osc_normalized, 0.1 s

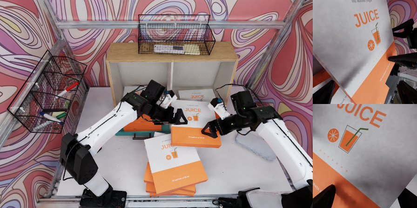R 267 -160 218, 25 50 -83, 55 -78 -30, 92. L 270 -2 250, 8 -73 -68, -36 -65 66, 93. Camera -140 57 870, 63 4 -78, 6 -100 0

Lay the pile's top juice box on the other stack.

[0.055, -0.025, -0.001, 0.000, 0.002, -0.007, -0.93, 0.056, -0.028, -0.003, 0.001, -0.017, 0.002, -0.93]
